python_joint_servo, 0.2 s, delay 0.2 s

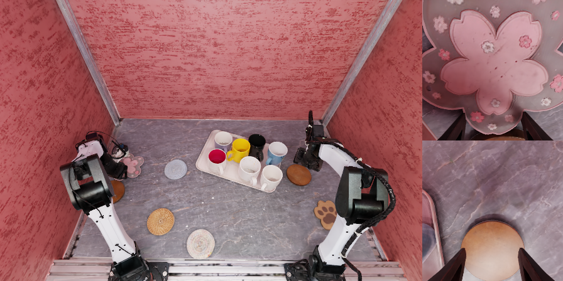R joints -5 108 78 -41 6 20, 419 -361 71, 32 -16 -93, -44 -90 0, 62. L joints 27 122 91 -55 8 45, 382 473 21, 12 -9 -99, -32 -95 4, 64. Camera -119 62 883, 63 0 -77, 0 -100 1
right.servo_j([-0.087, 1.878, 1.362, -0.711, 0.106, 0.344])
right.gripper.move(0.062)
left.servo_j([0.476, 2.130, 1.587, -0.951, 0.137, 0.785])
left.gripper.move(0.064)

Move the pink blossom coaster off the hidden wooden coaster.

left.servo_j([0.260, 1.855, 1.543, -1.075, 0.123, 0.624])
left.gripper.move(0.048)
